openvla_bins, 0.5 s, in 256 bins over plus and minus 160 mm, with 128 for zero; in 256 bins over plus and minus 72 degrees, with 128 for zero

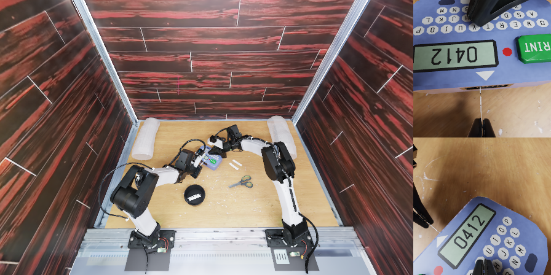R 24 89 984, -86 34 39, 0 -75 66, 0. L -45 167 950, 43 6 90, 78 48 -40, 0. Camera 876, -1 -63 -77

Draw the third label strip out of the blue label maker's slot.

128 128 128 128 128 128 0 113 147 115 128 128 128 0
